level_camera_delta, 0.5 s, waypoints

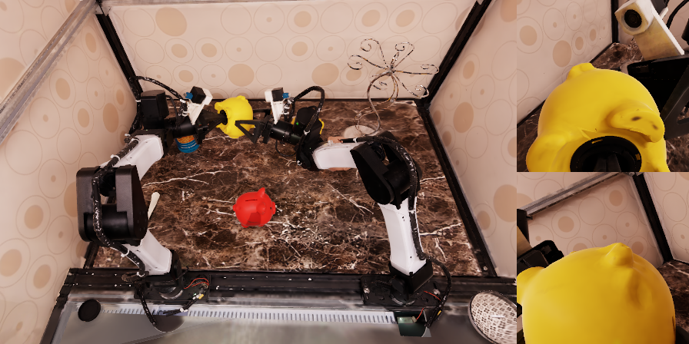R -56 614 610, -93 -13 34, 26 44 86, 92. L -124 596 595, 87 21 45, 45 7 -89, 0. Camera 841, -2 82 57, 100 3 0

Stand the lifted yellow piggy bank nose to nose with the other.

R500498501501500501490 L494496496510502505499
